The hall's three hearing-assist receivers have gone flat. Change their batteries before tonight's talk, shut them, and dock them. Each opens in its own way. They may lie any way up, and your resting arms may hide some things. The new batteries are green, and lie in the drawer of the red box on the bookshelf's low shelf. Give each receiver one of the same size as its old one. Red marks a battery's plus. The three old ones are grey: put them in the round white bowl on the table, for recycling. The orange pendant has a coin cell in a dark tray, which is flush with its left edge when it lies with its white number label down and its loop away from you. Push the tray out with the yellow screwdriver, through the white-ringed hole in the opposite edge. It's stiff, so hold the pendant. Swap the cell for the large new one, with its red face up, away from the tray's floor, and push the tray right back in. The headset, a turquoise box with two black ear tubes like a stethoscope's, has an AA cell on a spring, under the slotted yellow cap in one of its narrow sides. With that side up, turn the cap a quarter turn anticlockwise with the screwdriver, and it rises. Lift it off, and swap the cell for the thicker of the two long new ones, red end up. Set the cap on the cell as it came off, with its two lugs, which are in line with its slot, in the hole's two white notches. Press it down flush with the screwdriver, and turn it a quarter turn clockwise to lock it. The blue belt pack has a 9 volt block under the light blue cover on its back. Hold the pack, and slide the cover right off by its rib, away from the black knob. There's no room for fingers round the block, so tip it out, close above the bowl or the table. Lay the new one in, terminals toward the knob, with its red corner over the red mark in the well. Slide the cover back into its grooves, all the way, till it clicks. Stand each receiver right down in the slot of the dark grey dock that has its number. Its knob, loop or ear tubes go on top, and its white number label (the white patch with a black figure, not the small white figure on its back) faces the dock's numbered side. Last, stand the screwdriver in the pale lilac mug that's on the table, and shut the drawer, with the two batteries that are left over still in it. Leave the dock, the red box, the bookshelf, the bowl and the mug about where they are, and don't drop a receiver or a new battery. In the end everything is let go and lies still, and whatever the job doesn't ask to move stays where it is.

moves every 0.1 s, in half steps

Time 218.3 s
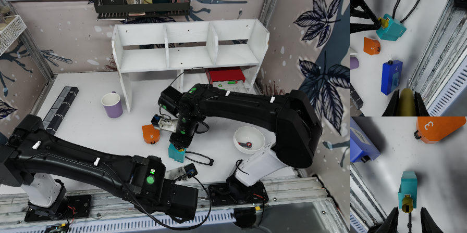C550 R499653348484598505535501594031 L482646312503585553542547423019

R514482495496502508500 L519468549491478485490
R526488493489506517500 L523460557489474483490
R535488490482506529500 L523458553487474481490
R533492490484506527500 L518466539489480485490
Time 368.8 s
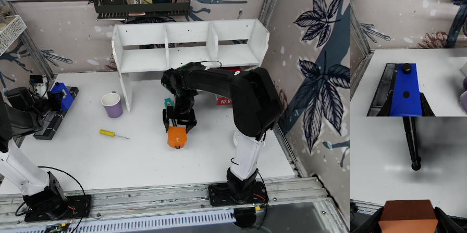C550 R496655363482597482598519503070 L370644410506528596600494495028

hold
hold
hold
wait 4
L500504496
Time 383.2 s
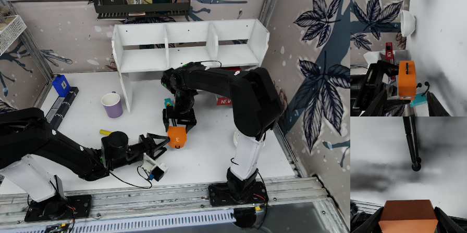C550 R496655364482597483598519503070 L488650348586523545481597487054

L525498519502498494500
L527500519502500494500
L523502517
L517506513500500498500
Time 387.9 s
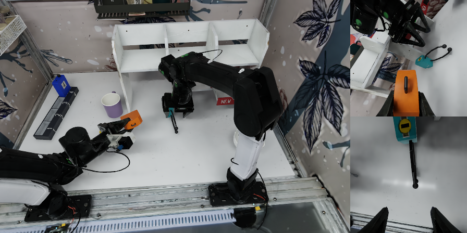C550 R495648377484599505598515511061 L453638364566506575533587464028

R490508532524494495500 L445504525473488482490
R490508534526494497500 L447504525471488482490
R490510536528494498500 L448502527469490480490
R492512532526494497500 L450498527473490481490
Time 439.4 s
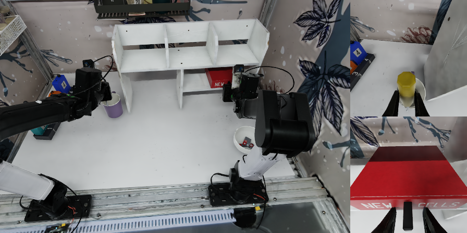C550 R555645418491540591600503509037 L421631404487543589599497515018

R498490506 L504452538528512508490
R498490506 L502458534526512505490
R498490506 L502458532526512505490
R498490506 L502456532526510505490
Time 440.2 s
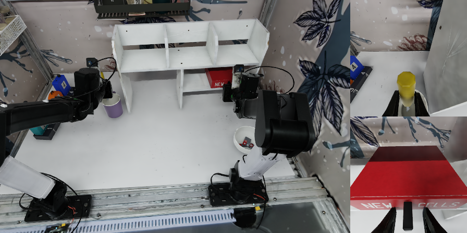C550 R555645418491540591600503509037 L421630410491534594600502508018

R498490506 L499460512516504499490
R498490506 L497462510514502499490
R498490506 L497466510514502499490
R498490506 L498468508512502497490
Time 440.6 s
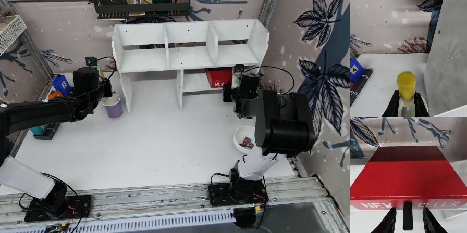C550 R555645418491540591600503509037 L421628411492531595600502508018

R498490506 L500474506510502497490
R498490506 L502482502506502498490
R498490506 L502486500
R498490506 L500490498
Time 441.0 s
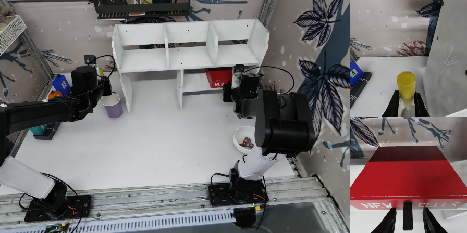C550 R555645418491540591600503509037 L421626412493529595600501507018

R498490506 L500492498
R498490506 L500492498
R498490506 L500494498
R498490506 L500496500
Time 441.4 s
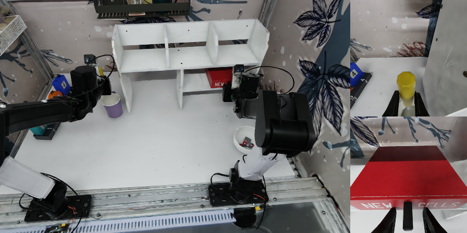C550 R555645418491540591600503509037 L421625412493528596600501507018

R498490506
R498490506
R498490506
R503484484 L504528498
R506480462 L506558498
R509476442 L508586498
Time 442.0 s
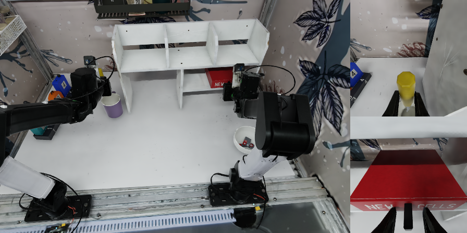C550 R555641417491536593600502509037 L421628411493527596600501507018

R510488422 L508606500
R509514412490500499500 L508596500
R505538408482498501500 L510574501
R503550406476498503500 L510552503508502496490
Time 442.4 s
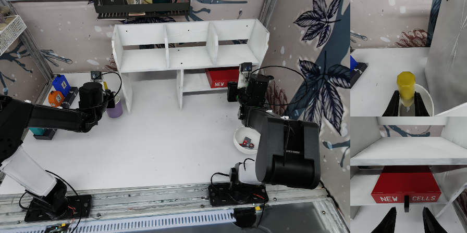C550 R557632407493528596600501507037 L421643411493531595600502506018

R503554406476496501500 L508542504508500496490
R500560428474496501500 L506540502
R495568450474494501500 L506540502
R492574468472494502500 L506530498
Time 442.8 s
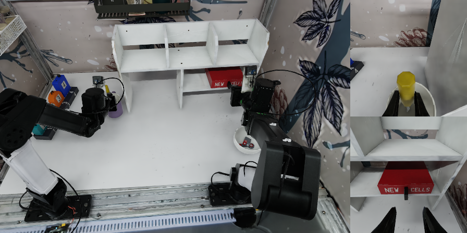C550 R557630400493527596600500508037 L422648412494528596600501506018

R494574472474496503500 L504524496
R497568474476498503500 L504518496500500500527
R497566474478498501500 L504518496498500500527
R497556478480498501500 L504522494496500502522
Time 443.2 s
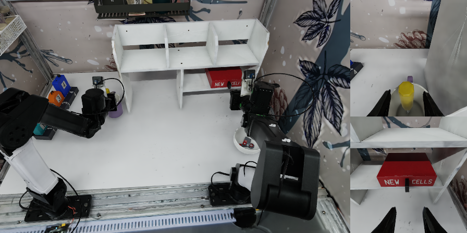C550 R557635399492532594600501508037 L422647412494526596600500506043

R497534484486498501500 L504526494494500502500
R498514492494498502500 L502526494494500502500
R500504496 L500522496
L498512498
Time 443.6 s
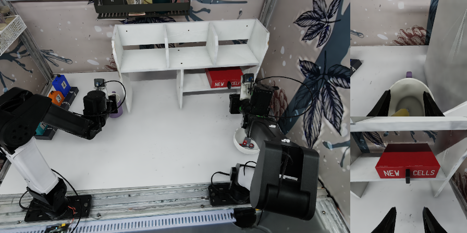C550 R557639397491538592600503509037 L422650411494528596600501506044

hold
L500488472
L503476446
L503474450
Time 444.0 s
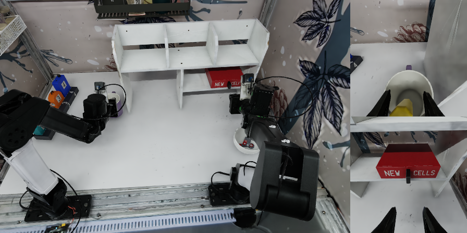C550 R557639397490538592600503509037 L423651406495529595600502505044

L501458452
L496466456
L495478448
L494486464
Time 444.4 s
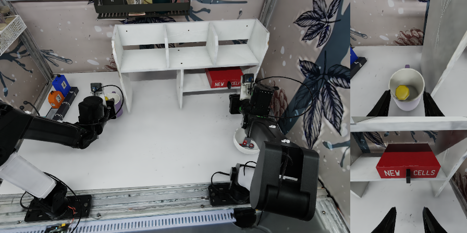C550 R557639397490538592600503509037 L424645399495526596600500505044

L494490470
L494494472496498502500
L494494470
L495490474
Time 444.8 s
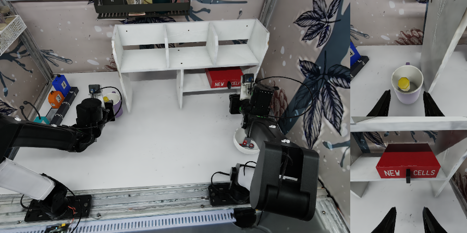C550 R557639397490538592600503509037 L424643395495526596600500505044

L495490478
L495494478
L495494478
L495494478
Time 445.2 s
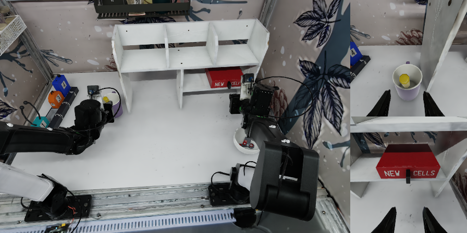C550 R557639397490538592600503509037 L424642392495526596600500505044

L495496484
L495498490
L492500494
L494500494
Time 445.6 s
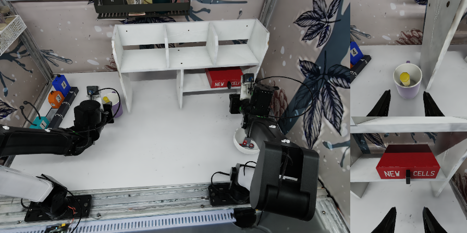C550 R557639397490538592600502509037 L424642391495527596600501505044

L494500494
L494498494
L496498496
hold
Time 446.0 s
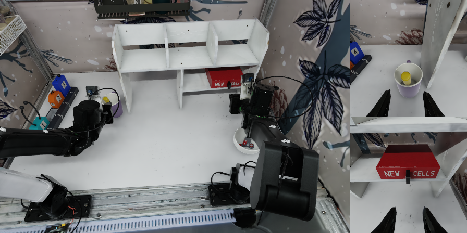C550 R557639397490538592600502509037 L424641391494527596600501506044

hold
hold
hold
hold
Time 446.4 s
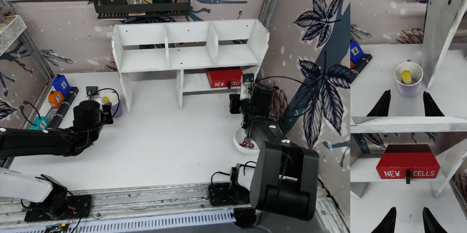C550 R557639397490538592600502509037 L423642391494528596600501506044

hold
hold
hold
hold
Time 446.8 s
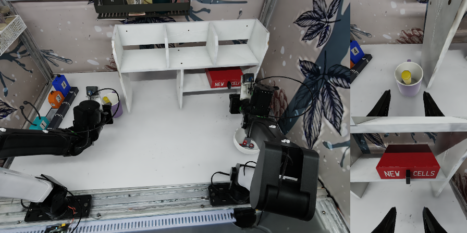C550 R557639397490538592600502509037 L423642391494528596600501506044

hold
hold
hold
hold
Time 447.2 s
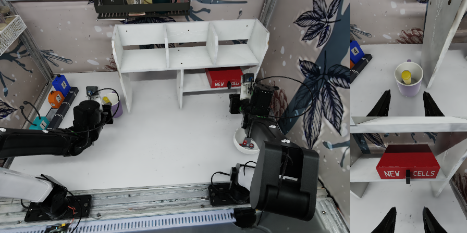C550 R557639397490538592600502509037 L423642391494528596600501506044

hold
hold
hold
hold
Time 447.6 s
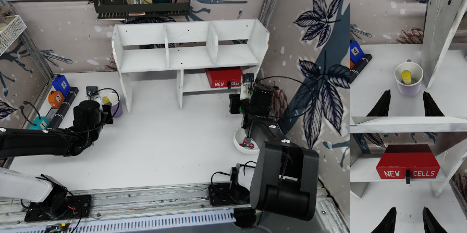C550 R557639397490538592600502509037 L423642391494528596600501506044

done
